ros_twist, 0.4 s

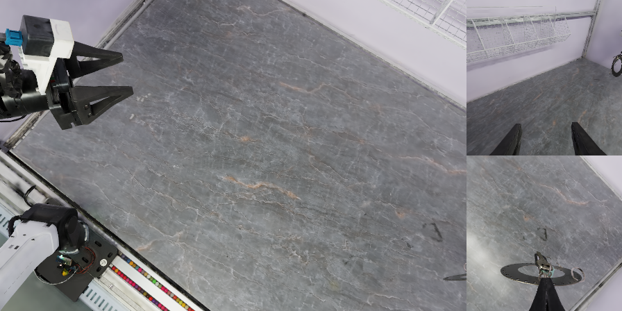R 405 -372 221, 37 38 -85, 76 -65 5, 2. L 269 277 335, 80 -56 -21, -57 -82 1, 50. Camera 169 7 769, 22 16 -96, 58 -81 0

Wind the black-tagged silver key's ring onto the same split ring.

right_twist: {linear: {x: 0.001, y: -0.006, z: -0.003}, angular: {x: -0.01, y: 0.00, z: -0.02}}
right_gripper: {position: 0.000}
left_twist: {linear: {x: 0.000, y: 0.000, z: 0.000}, angular: {x: 0.00, y: 0.00, z: 0.00}}
left_gripper: {position: 0.050}
